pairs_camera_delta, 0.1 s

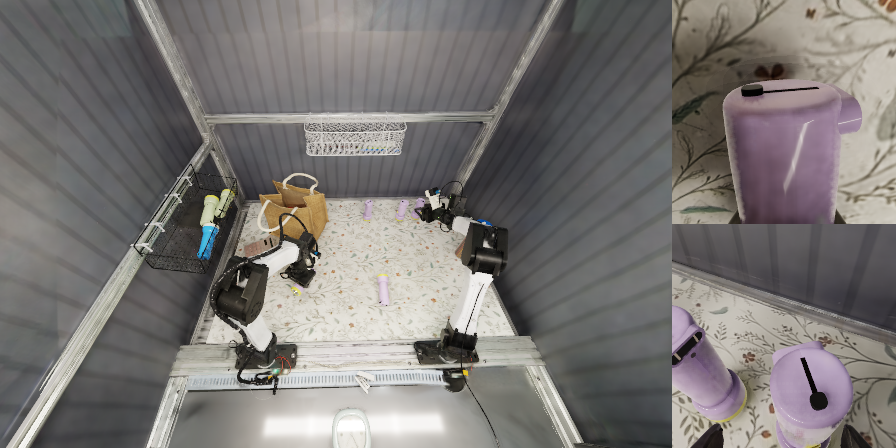R 412 -75 1062, -42 -30 86, 89 -33 32, 57. L -134 239 893, 0 68 73, 84 40 -37, 34. Camera 875, -1 -63 -77

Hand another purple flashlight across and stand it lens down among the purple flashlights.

R: position x=-30 y=+0 z=-83 rotation rx=+2.2 ry=-13.9 rz=+9.6 grip=+1 | L: position x=+50 y=-50 z=-27 rotation rx=+1.5 ry=+14.7 rz=-5.6 grip=-15
